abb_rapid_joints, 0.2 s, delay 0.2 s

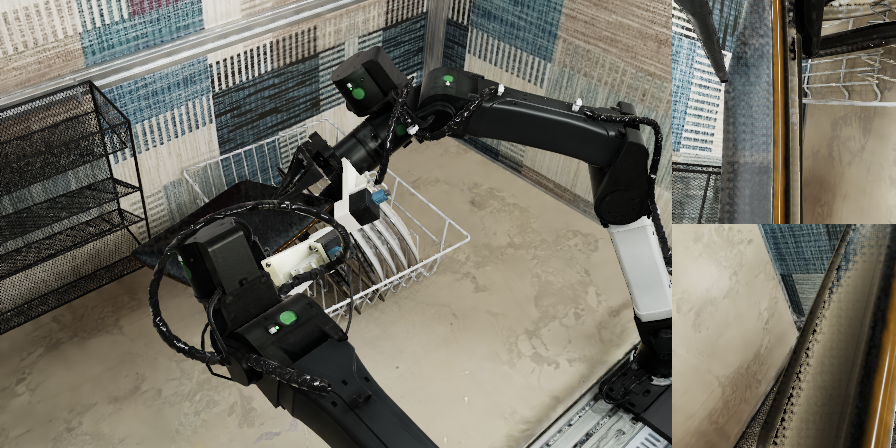R joints 40 117 127 -46 -31 -100, 374 108 323, 21 83 -51, 32 44 84, 49. L joints 0 59 67 -37 35 83, 308 210 337, 71 -57 -41, -57 -11 -82, 8. Camera -191 520 910, 57 -49 -66, -65 -76 1
T_ROB_R: MoveAbsJ [39.5,116.8,126.6,-46.0,-30.7,-99.8], vmax, fine, tool0;
T_ROB_R: g_MoveTo 48.5;
T_ROB_L: MoveAbsJ [0.3,59.2,67.4,-37.5,35.3,82.7], vmax, fine, tool0;
T_ROB_L: g_MoveTo 7.7;

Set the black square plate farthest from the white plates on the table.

T_ROB_R: MoveAbsJ [39.6,117.3,127.7,-47.4,-30.3,-100.1], vmax, fine, tool0;
T_ROB_R: g_MoveTo 5.2;
T_ROB_L: MoveAbsJ [0.3,59.2,67.4,-37.5,35.2,82.7], vmax, fine, tool0;
T_ROB_L: g_MoveTo 0.0;
